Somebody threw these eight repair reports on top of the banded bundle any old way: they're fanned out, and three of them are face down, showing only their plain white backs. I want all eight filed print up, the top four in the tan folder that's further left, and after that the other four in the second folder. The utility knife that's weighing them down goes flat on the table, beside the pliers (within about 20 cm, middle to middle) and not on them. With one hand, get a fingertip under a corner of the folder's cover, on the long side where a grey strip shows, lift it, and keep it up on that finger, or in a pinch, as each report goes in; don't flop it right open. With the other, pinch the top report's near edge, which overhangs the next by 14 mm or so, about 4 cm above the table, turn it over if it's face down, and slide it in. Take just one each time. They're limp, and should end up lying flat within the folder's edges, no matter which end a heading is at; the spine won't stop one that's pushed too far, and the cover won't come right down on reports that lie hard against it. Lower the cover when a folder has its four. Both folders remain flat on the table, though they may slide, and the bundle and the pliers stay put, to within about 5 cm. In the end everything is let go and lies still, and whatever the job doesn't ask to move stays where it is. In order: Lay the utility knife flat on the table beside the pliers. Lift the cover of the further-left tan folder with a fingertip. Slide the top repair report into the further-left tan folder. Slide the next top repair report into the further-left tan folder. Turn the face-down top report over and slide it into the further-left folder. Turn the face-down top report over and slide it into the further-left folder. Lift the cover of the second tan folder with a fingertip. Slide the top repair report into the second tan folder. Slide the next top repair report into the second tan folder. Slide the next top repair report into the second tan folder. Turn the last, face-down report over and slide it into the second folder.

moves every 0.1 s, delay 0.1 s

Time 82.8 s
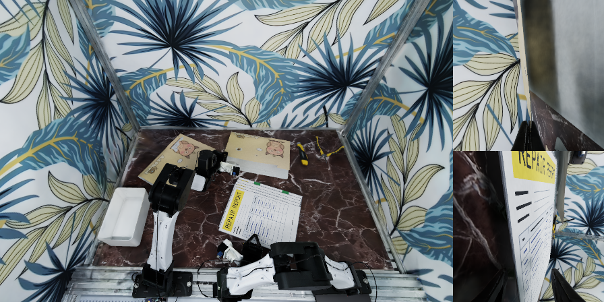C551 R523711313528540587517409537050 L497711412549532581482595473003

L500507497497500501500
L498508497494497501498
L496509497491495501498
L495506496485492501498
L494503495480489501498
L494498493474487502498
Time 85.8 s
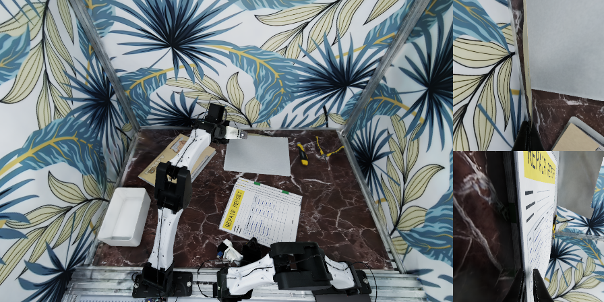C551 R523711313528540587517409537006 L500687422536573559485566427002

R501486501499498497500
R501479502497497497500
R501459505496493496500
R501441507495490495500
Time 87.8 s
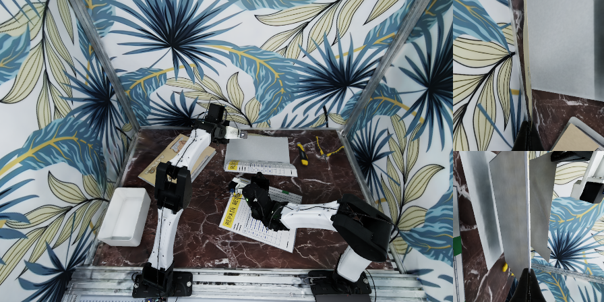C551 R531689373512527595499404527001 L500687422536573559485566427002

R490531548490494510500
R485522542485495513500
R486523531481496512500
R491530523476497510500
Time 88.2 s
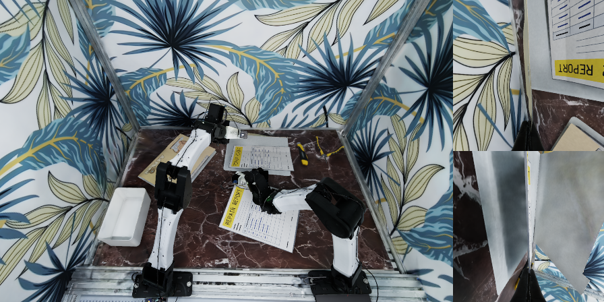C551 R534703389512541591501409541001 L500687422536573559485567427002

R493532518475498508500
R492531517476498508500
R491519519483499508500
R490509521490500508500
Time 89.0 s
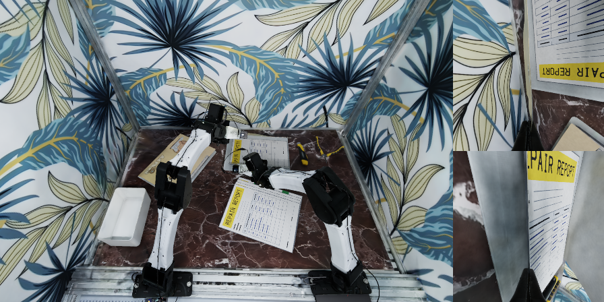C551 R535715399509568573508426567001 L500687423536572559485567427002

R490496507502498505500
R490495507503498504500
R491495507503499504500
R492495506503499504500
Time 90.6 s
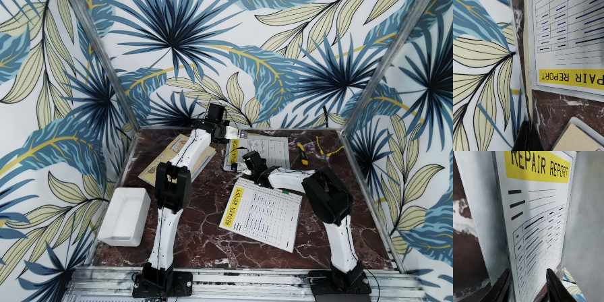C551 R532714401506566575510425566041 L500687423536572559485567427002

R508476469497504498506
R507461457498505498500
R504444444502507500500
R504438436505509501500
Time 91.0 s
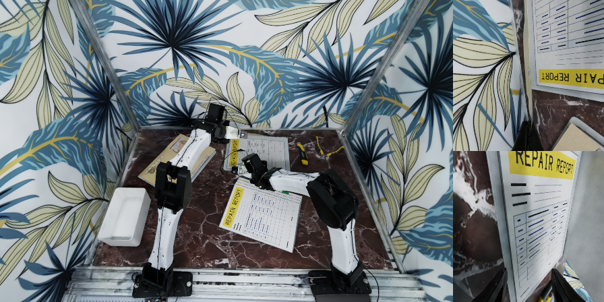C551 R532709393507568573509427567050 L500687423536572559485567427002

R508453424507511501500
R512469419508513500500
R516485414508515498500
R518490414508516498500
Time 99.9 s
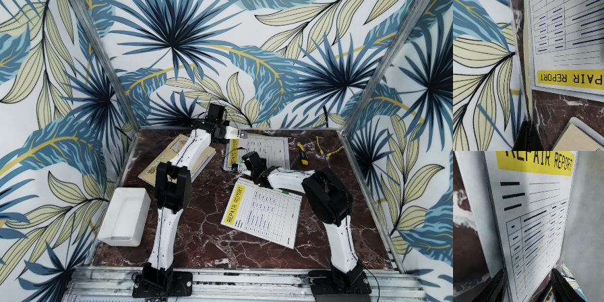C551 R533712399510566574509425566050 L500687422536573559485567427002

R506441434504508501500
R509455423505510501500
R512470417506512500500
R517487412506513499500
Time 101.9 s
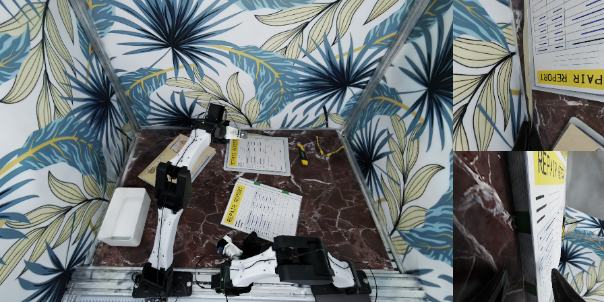C551 R522715317527546585524412540050 L500687422536573559485567427002

R512487508504500490500
R511488505504499490500
R512488504504498490500
R512488504504498490500
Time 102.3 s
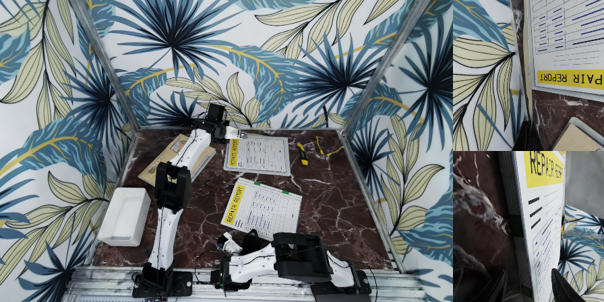C551 R522715319528546584525412540050 L500687422536573559485567427002

R512488504504498490500
R512489504503499491500
R511492503502499492500
R510494502501500494500
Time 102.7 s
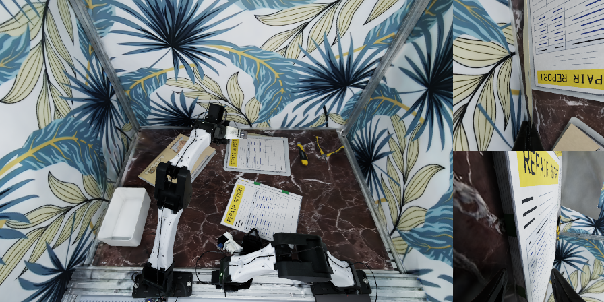C551 R523713319529542586521410538050 L500687422536573559485567427002

R507496501501500496500
R503497500
hold
hold
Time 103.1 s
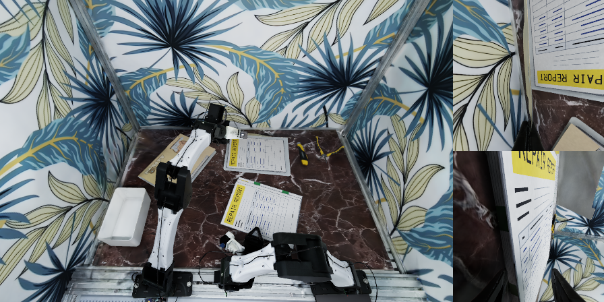C551 R525712320531540586516408536050 L500687422536573559485567427002

hold
hold
R500500500499500501460
R500499500499500500460
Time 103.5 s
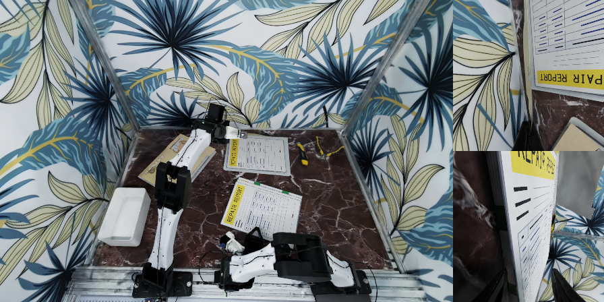C551 R526712320531540587516408536041 L500687422536573559485567427002

R500498500499500500468
R499496500499500500489
R499487501498498498500
R499480501497497497500
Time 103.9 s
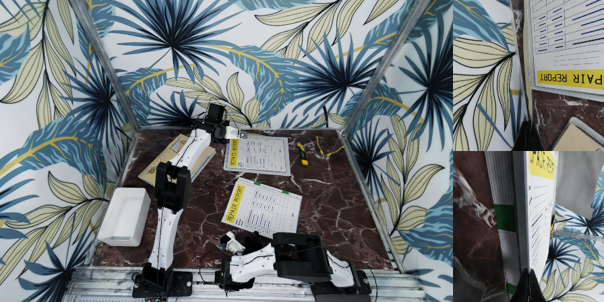C551 R526711320531539587515408536001 L500687422536573559485567427002

R499461503495494496500
R499446506494491496500
R500432516495488496500
R501425526496486495500
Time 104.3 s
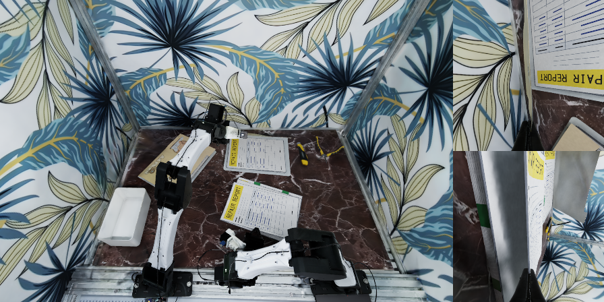C551 R526701321527543586513409540001 L500687422536573559485567427002

R500425538500485496500
R497427545502484498500
R492435554507485501500
R488440560512487503500
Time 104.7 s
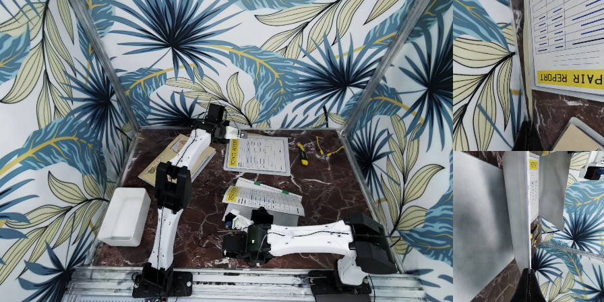C551 R529678333518545588509411544001 L500687422536573559485567427002

R484457563516490504500
R481468564519492506500
R480480561520494507500
R481484560522494510500
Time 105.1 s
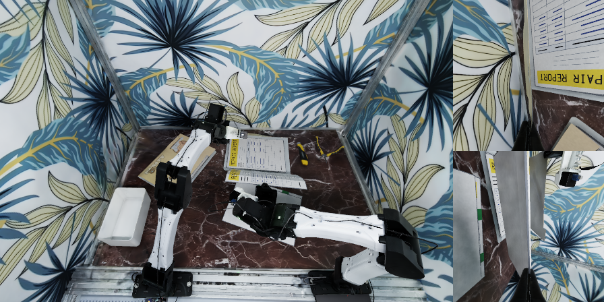C551 R532670351514536592504407536001 L500687422536573559485567427002

R482496560522494511500
R482511559522493510500
R484531563516493507500
R486543567511492506500
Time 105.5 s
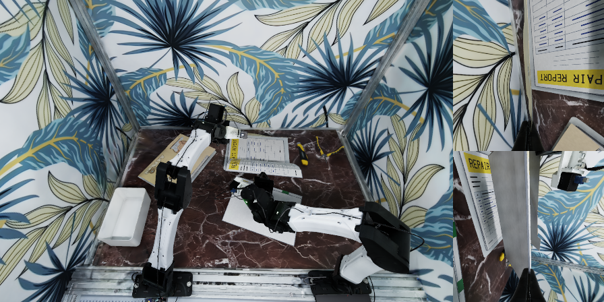C551 R532677365515526595503403526001 L500687422536573559485567427002

R490547566503493506500
R490542558496492507500
R485528546490493510500
R482521541486494513500
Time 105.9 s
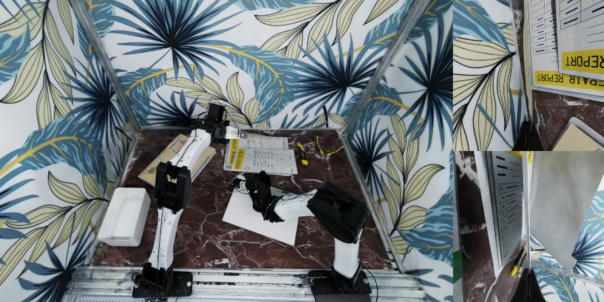C551 R537701383518532593497406533001 L500687422536573559485567427002

R484523532482495512500
R487530524478495510500
R489532520477496509500
R488530519477496509500
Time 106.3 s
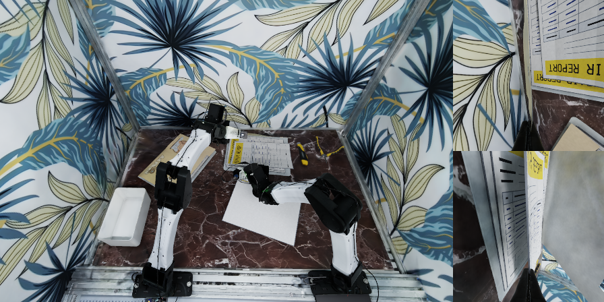C551 R536707394516549586503413549001 L500687422536573559485567427002

R487518521485497509500
R487509522491498509500
R486503516496497508500
R486501511499497507500
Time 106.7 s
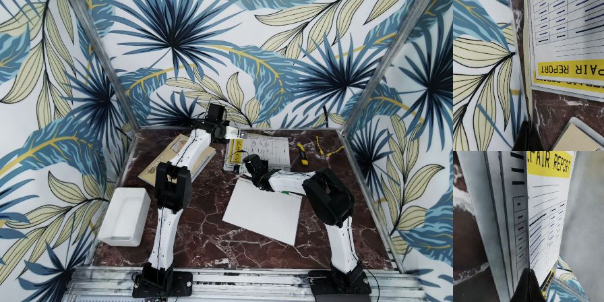C551 R537713399515563576507422563001 L500687422536573559485567427002

R487499508501497506500
R487498508502497506500
R486497508502497506500
R486497508502497506500
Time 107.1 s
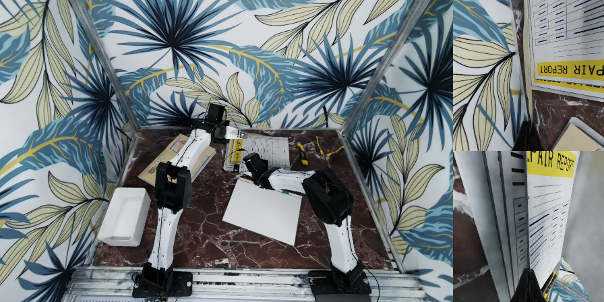C551 R537714400514565575508424564001 L500687422536573559485567427002

R487496508502497505500
R490495507503497504500
R493494505503498503500
R496495504503499502500
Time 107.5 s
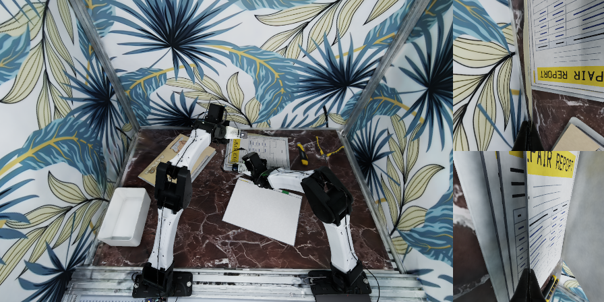C551 R534714401510565575509424564001 L500687422536573559485567427002

R498497503
R499498502
hold
hold
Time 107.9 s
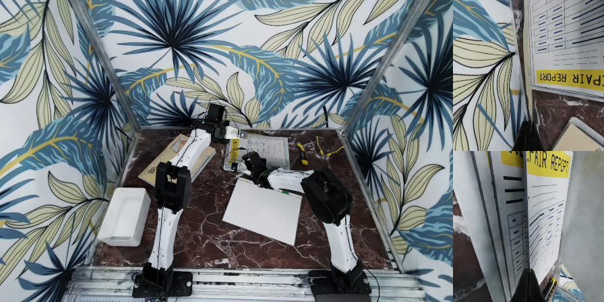C551 R533713402509564577510423563001 L500687422536573559485567427002

hold
hold
hold
R502500498499501500540
R502500496499501499540
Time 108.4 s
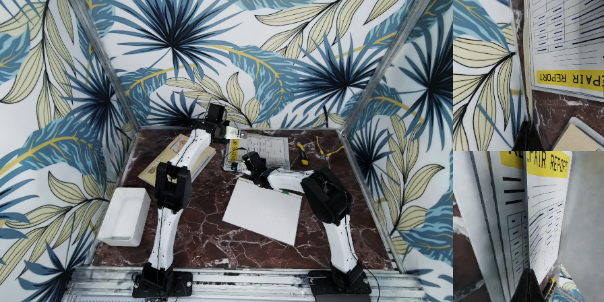C551 R533713402509564577510423563007 L500687422536573559485567427002

R504494488498502499536
R505489481497502498511
R507474466497504498506
R508458453498505498500
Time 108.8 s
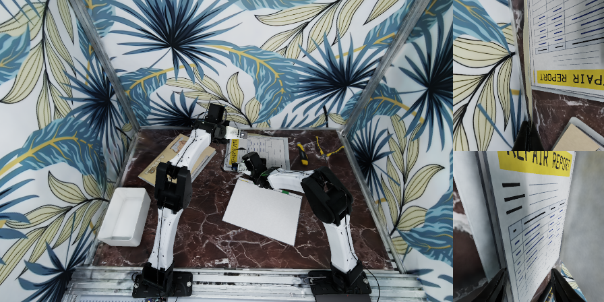C551 R534714400510565575509424564049 L500687422536573559485567427002

R503442438502507500500
R501436430506509501500
R501452420508512501500
R502470415509514500500
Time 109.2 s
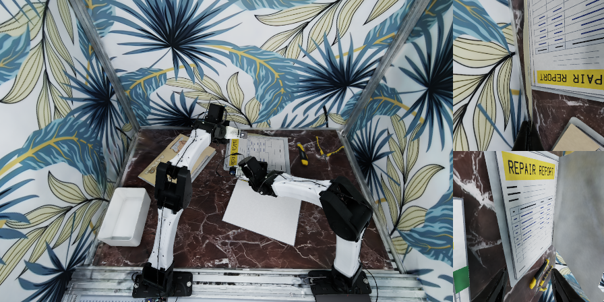C551 R530697383510562578512422561049 L500687422536573559485567427002

R504487411508515499500
R507494411509516499500
R508497414511515500500
R509498417512515501500
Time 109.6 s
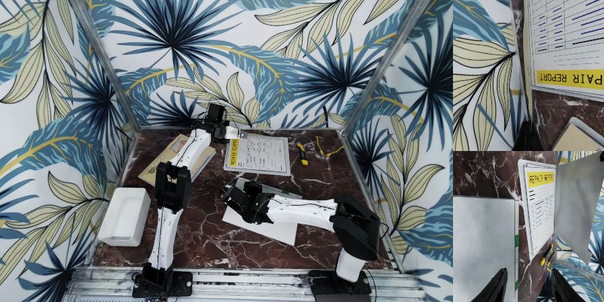C551 R522694355513558580517419556049 L500687422536573559485567427002

R504505424512512500500
R498511431512510500500
R498519445512507498500
R499522457512505497500
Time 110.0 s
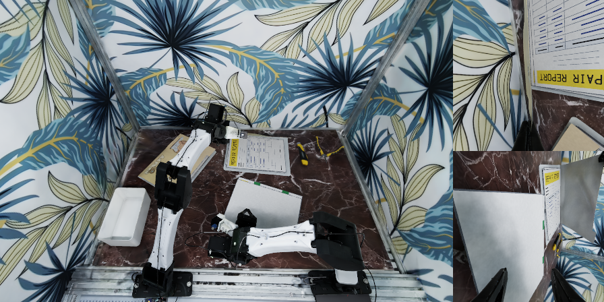C551 R515700329516553583523416550049 L500687422536573559485567427002

R505524481512506493500
R508523499511508491500
R512511513510507490500
R513499520508506490500
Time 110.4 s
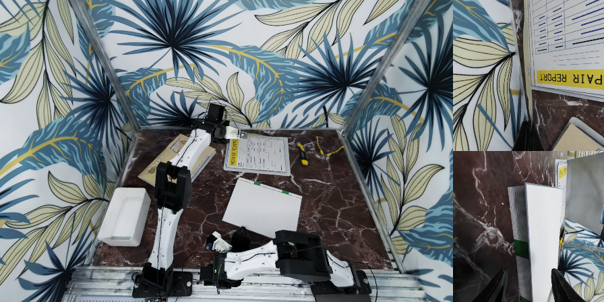C551 R512714320522548585522413543049 L500687422536573559485567427002

R515488522507505492500
R512484520506503493500
R511486513505501492500
R510487507504499492500
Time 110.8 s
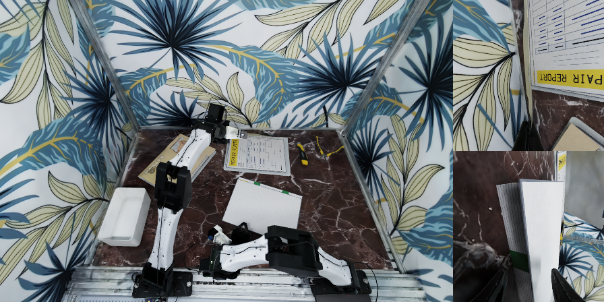C551 R514715326529546584524411540049 L500687422536573559485567427002

R508487504504498492500
R508488503504498492500
R508488503504498492500
R508488503504498492500
R508489503504499492500
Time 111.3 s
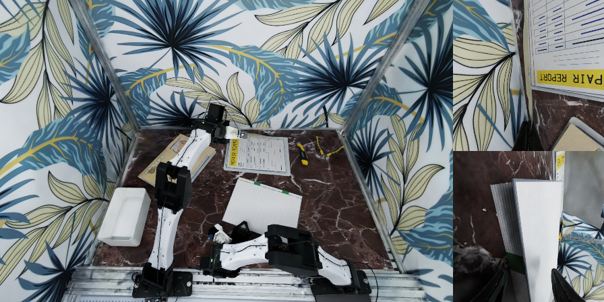C551 R514714327530544585523411539049 L500687422536573559485567427002

R507491502503499494500
R505494501501500495500
R503497500
R502499500
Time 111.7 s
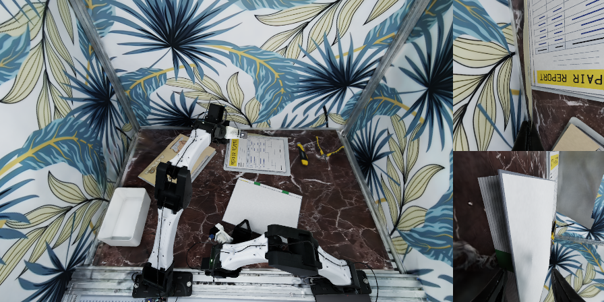C551 R516712327531540586517408536049 L500687422536573559485567427002

hold
hold
R500502500
hold
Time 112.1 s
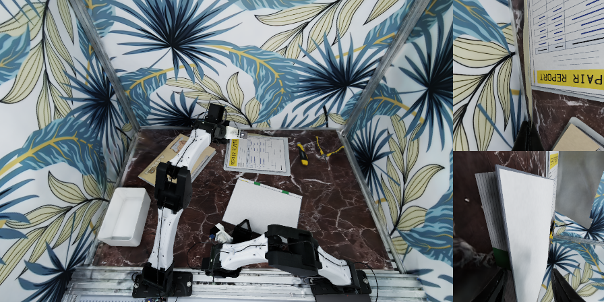C551 R516711327532540586516408536050 L500687422536573559485567427002

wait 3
R500500500500500501460
R500500499500500501460
R500498500500500500469
R500496500500500500490
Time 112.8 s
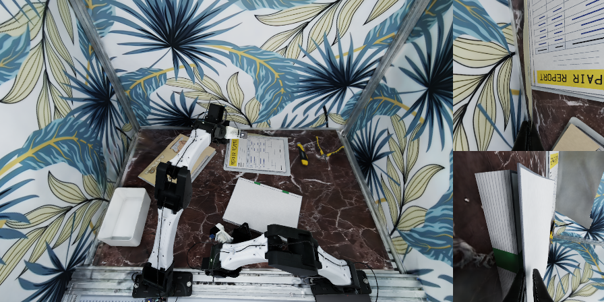C551 R516712327532540586516408536006 L500687422536573559485567427002

R502487500499499498500
R503479501498498497500
R504459503498496496500
R504439505498495496500
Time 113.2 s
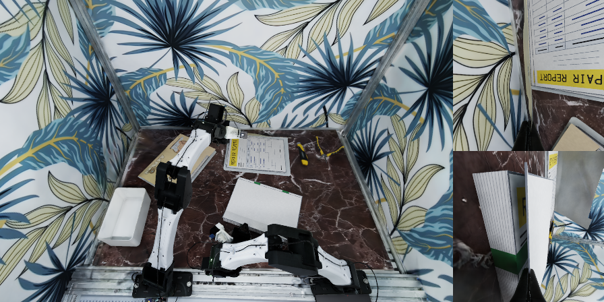C551 R516710328532539586515408536001 L500687422536573559485567427002

R511421510498493498500
R517414514499492498500
R533420520502491499500
R548431523504491497500
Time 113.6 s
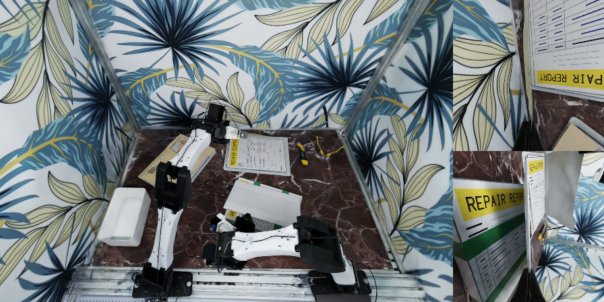C551 R519689331527542587517409539001 L500687422536573559485567427002

R558442524506493502500
R558445526508496510500
R554443526515504531500
R551441526521512549500
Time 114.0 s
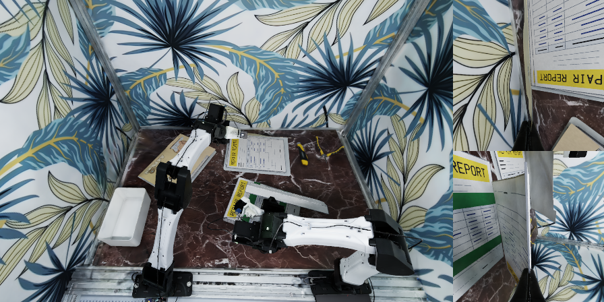C551 R540671338523541588521409537001 L500687422536573559485567427002

R536448522524518563500
R524455519525522570500
R512465516525522575500
R508472514525522578500
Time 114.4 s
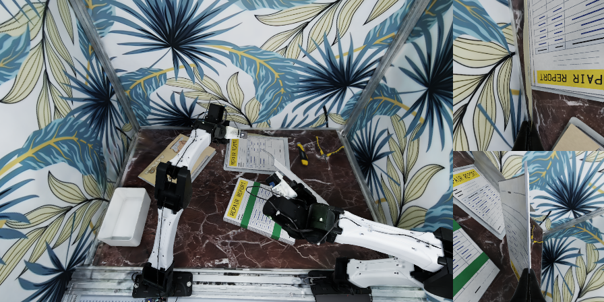C551 R555657344519534592571430511001 L500687422536573559485567427002

R505478512525521581500
R502480511525520585500
R498488510525519586500
R496494509524518587500
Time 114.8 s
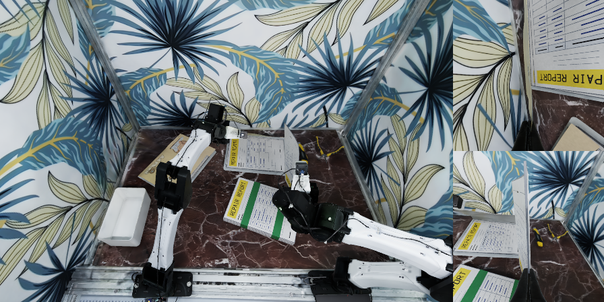C551 R557655348519527595598493483001 L500687422536573559485567427002

R491501508523516588500
R489504507523515590500
R484507508523512591500
R479508510523510591500
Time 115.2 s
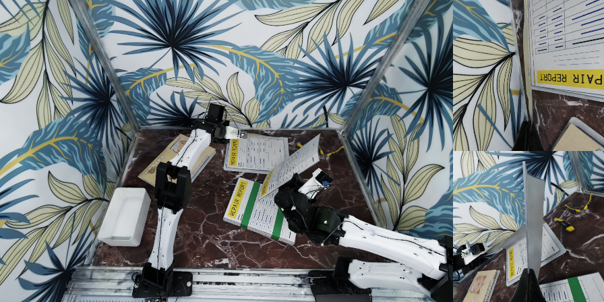C551 R556659350518521596571564473001 L500687422536573559485567427002

R474512517522506584500
R470514523523503577500
R471518530521499556500
R471518533520496537500
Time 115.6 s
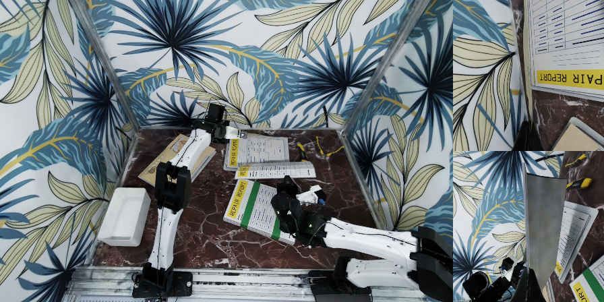C551 R550670355516515598513598482001 L500687422536573559485567427002

R474516534517494522500
R476515532515494513500
R482509524511495508500
R487506516507495504500
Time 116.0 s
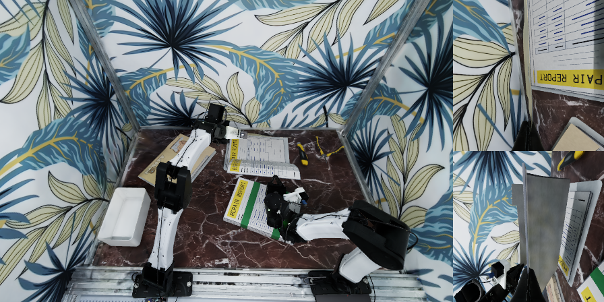C551 R544687366515511598500599489001 L500687422536573559485567427002

R490491509507496505500
R491483505507496506500
R491481503507496506500
R492483502506496505500
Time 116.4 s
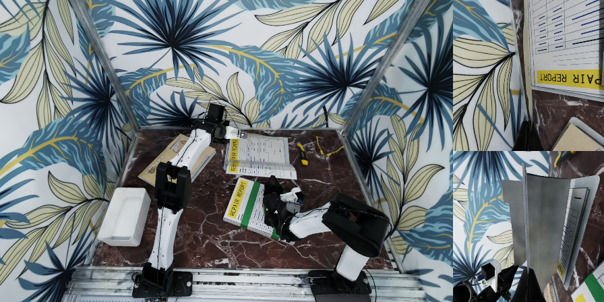C551 R543690368514509599500600491001 L500687422536573559485567427002

R493484502505496504500
R493486502505497503500
R494487502504497503500
R496489501503498503500
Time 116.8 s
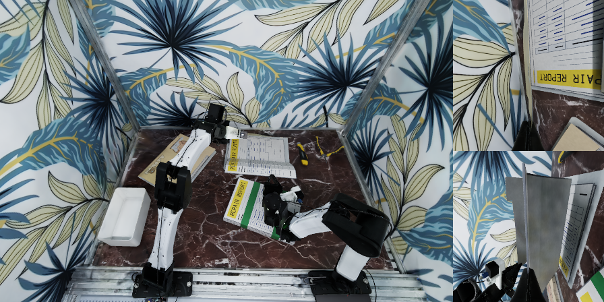C551 R542688369512507599499600493001 L500687422536573559485567427002

R497493500502499502500
R499496500
R500496500
R500498500
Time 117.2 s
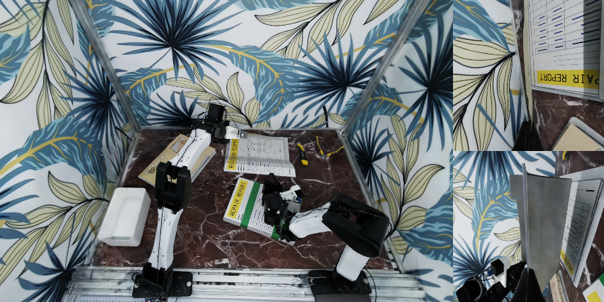C551 R541687369511505599497600495001 L500687422536573559485567427002

hold
hold
R498499505501498501500
R497499511501497501500
R497501526502497501500
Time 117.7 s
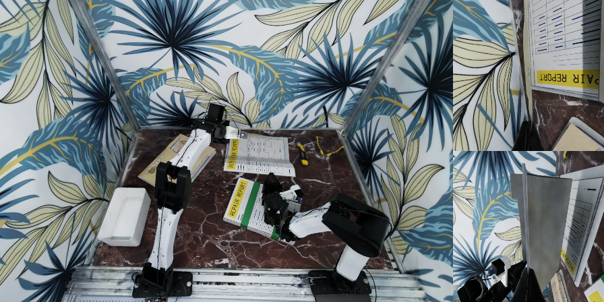C551 R541686369510505599496600496001 L500687422536573559485567427002

R498507538502497499500
R500515550501497498500
R501520555500497497500
R502522558500497497500
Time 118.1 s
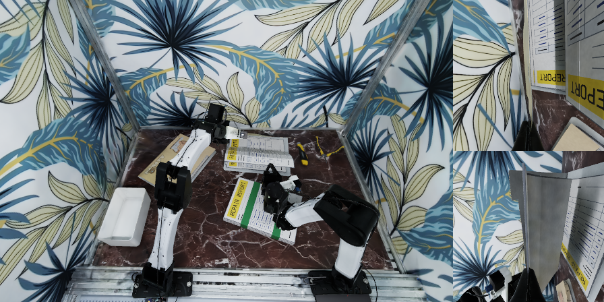C551 R542686382511502599495600498001 L500687422536573559485567427002

R502524558499497498500
R503536548493498498500
R504546539487499499500
R502554514479499499500
